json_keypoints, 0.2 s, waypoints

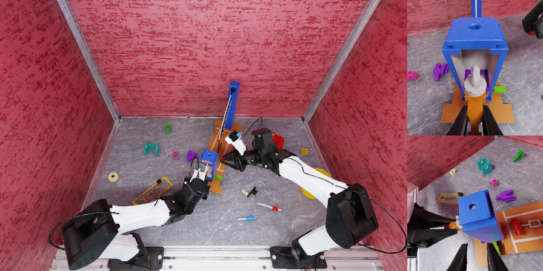R 323 -34 195, 23 83 -52, 83 -44 -33, 21. L 276 57 133, 84 -32 -44, -36 -93 -2, 15. Camera -127 61 893, 64 -1 -77, 0 -100 1
{"right": {"points": [295.0, -133.2, 256.6, 305.8, -25.2, 201.5, 339.7, -43.1, 188.0]}, "left": {"points": [175.1, 95.3, 185.9, 269.3, 40.7, 132.4, 282.2, 73.7, 133.2]}}

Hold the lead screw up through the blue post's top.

{"right": {"points": [297.7, -111.6, 265.1, 315.9, -1.1, 217.5, 353.7, -15.3, 216.1]}, "left": {"points": [174.5, 94.5, 185.8, 272.0, 47.7, 132.7, 279.1, 66.4, 133.1]}}
